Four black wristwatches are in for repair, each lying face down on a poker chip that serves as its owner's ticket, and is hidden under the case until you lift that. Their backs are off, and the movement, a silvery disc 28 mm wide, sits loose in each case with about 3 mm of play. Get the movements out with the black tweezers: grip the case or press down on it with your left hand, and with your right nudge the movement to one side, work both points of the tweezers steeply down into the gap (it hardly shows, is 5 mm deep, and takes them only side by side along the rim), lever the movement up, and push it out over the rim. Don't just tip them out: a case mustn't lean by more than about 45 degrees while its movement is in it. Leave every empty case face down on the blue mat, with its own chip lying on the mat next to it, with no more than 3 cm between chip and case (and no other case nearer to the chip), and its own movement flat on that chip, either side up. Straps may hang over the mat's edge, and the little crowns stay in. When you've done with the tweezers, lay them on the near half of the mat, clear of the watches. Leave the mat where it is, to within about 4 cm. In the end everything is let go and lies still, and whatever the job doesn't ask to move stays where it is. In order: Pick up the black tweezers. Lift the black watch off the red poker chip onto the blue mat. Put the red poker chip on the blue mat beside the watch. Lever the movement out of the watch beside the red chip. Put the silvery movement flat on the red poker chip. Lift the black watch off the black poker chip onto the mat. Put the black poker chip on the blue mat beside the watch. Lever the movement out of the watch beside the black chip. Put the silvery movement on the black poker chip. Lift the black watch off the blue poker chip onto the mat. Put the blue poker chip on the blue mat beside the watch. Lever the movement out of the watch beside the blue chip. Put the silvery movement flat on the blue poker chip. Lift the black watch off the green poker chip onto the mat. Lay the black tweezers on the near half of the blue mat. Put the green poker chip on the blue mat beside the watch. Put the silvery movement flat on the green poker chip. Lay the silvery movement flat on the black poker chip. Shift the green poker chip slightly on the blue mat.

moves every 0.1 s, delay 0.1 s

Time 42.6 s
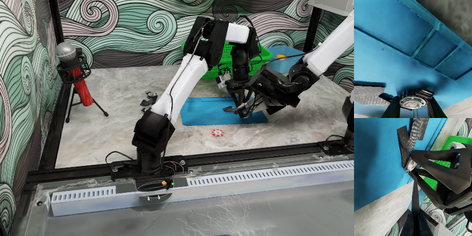C530 R574620494490549587451422538008 L563634505513598483578501563036

R502502498 L501514499
R501502498 L501514499
R502502499 L501515499
R502501498 L501515499
R501501498 L501515499
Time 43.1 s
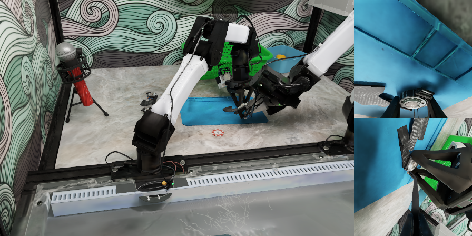C530 R574620494490548587452421538008 L563634505513598483578501563036

R501501498 L501514499
R502501499 L501514499
R502501499 L501514499
R502501499 L501514499
R502501499 L501515499
R502501499 L501515499
R502501499 L501515499
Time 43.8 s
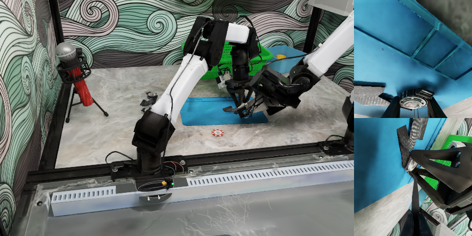C530 R574620494490548587453421539008 L563634505513598483578501563036

L501515499
L501514499
L501514499
L501514499
R500502500 L501514499
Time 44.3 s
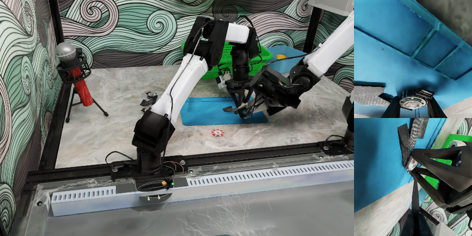C530 R575620494490548587452421538008 L563634505513598483578501563036

R500502500 L501514499
R500502500 L501515499
R500503501 L501515499
R500503501 L501515499
R499503501 L501514499
R499504501 L501514499
R498504501 L501514499
R497504502 L501515499
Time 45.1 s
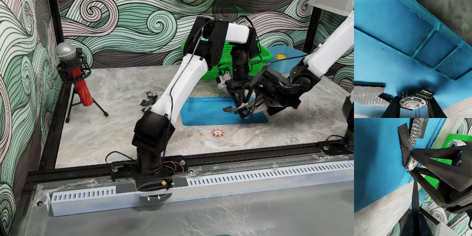C530 R575621494490548587453421538008 L563634505513598483578501563036

R497504502 L501515499
R496504502 L501515499
R496504501 L501515499
R496504501 L501514499
R497504501 L501514499
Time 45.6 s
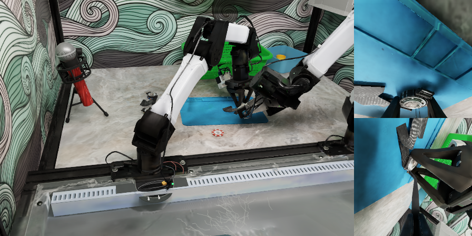C530 R574621495491547588453420538008 L563634505513598483578501563036

R497504501 L501514499
R497504501 L501514499
R498503500 L501515499
R498503500 L501515499
R498503500 L501515499
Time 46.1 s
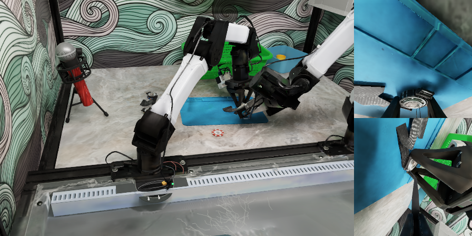C530 R574621495491547588452420537008 L563634505513598483578501563036

R498502500 L501514499
R499500499 L501514499
R500499499 L501514499
R500498498 L501515499
R500498498 L501515499
R500498498 L501515499
R500498498 L501515499
R500498498 L501515499
R500498498 L501514499
R500498497 L501514499
R500499498 L501514499
R501499499 L501514499
R501499499 L501515499
L501515499
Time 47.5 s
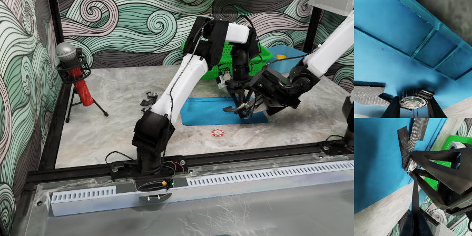C530 R574621494490548587452421538008 L563634505513598483578501563036

L501515499
L501515499
L501514499
L501514499
L501514499
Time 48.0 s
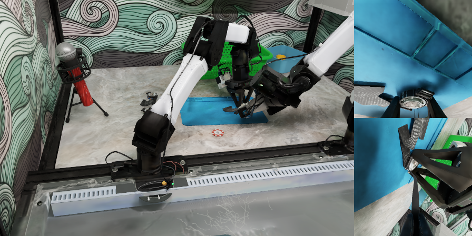C530 R574620494490549587452421539008 L563634505513598483578500563036

L501514499
L501515499
R499501501 L501515499
L501515499
R499502501 L501515499
R500502501 L501515499
R500503501 L501514499
R500503501 L501514499
R499503502 L501514499
R499504502 L501515499
